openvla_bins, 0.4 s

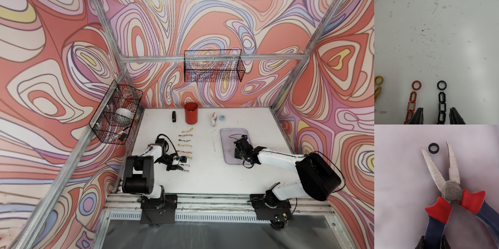R 351 186 923, 14 10 99, 99 9 -14, 16. L -30 260 863, 73 48 49, -16 81 -57, 27. Camera 880, -4 -63 -78

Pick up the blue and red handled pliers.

129 131 131 125 128 129 26 129 109 129 128 122 120 75
